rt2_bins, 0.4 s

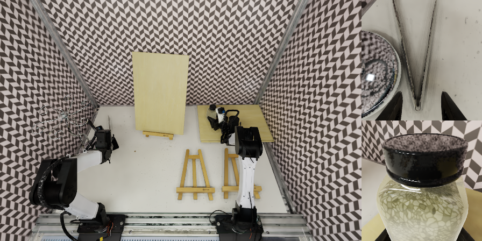R 595 -253 55, 84 52 -16, 53 -85 -2, 54. L 388 365 71, 66 34 -67, 47 -88 1, 37. Camera -110 -59 881, 63 1 -78, 0 -100 -1

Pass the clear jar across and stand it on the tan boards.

0 127 129 127 129 128 128 200 128 128 128 128 127 129 156
